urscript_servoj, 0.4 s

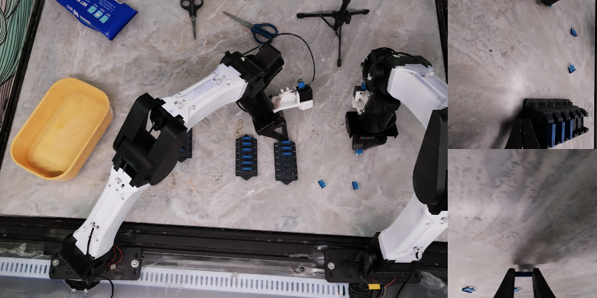R joints 0 110 70 -65 0 1, 274 -302 20, -25 0 -97, -1 -100 0, 17. L joints -42 145 118 -57 44 28, 296 -121 19, -40 -57 -72, -82 -12 56, 0. Camera -2 -5 845, 31 3 -95, 1 -100 -3
servoj([0.0009, 1.9216, 1.2247, -1.1395, -0.0010, 0.0097]) # right
rq_move(206) # right
servoj([-0.7309, 2.5342, 2.0677, -1.0020, 0.7697, 0.4889]) # left
rq_move(255) # left

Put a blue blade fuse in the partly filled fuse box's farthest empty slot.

servoj([0.1622, 1.4267, 0.9559, -0.9401, 0.0267, 0.1599]) # right
rq_move(248) # right
servoj([-0.7263, 2.5635, 2.0491, -1.0087, 0.7119, 0.4896]) # left
